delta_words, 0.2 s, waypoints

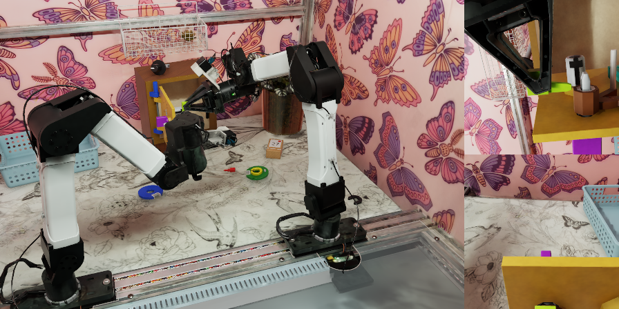R -124 465 1057, -92 22 -32, -33 -2 94, 9. L -122 471 960, -20 -3 98, -14 99 0, 47. Camera 715, 0 51 86, 100 0 0

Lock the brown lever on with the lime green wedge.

R left 1 down 9 away 3 tipaway 0 close 9 L right 0 tipaway 0 open 1
